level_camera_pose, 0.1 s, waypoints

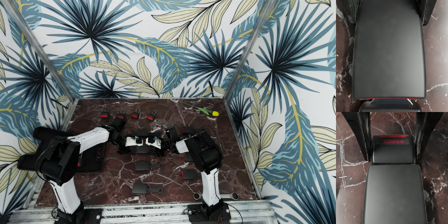R -82 872 395, -89 46 -1, -1 0 100, 47. L -176 867 392, 48 88 0, 2 -1 -100, 52. Camera 894, 3 79 61, 100 -4 0
R479718349411546499499500600047 L456717348548588500502499400052

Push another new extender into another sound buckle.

R480718349411546499499501600002 L455717348547588501502500400011
